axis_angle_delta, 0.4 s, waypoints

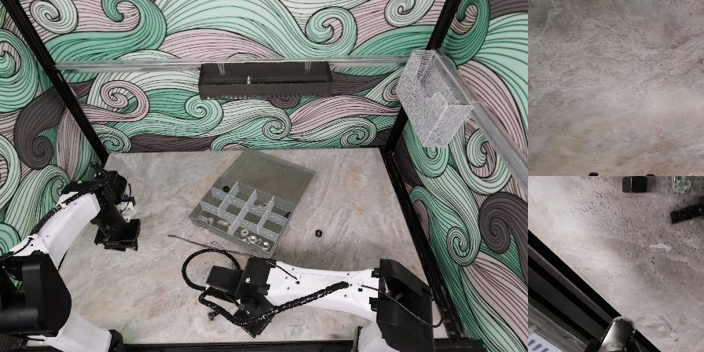R 83 -45 94, 2 2 -100, 76 -65 0, 19. L 271 311 116, -2 0 -100, 5 -100 0, 31. Camera -131 -66 881, 65 0 -76, -2 -100 -2

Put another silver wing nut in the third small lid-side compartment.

right position: 17.1 -0.3 0.7; rotation: 0.29 -0.70 0.66 10.5; gripper: 0.0
left rotation: -0.04 0.04 1.00 0.1; gripper: 3.0
